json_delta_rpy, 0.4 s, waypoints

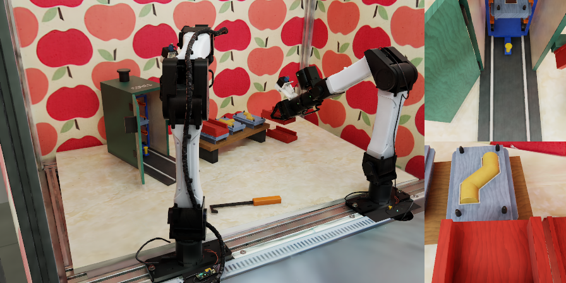R 441 -242 148, 79 22 -57, 26 -97 -1, 64. L 377 192 295, 66 24 -71, 34 -94 -1, 79. Camera -699 577 632, 83 -40 -40, -43 -90 0

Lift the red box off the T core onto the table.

{"right": {"position": {"x": -56.4, "y": -81.4, "z": -70.6}, "rotation": {"roll": -0.5, "pitch": -1.9, "yaw": 0.5}, "grip": 0.56}, "left": {"position": {"x": 0.1, "y": 0.1, "z": 0.0}, "rotation": {"roll": 0.1, "pitch": 0.0, "yaw": 0.1}, "grip": 0.84}}
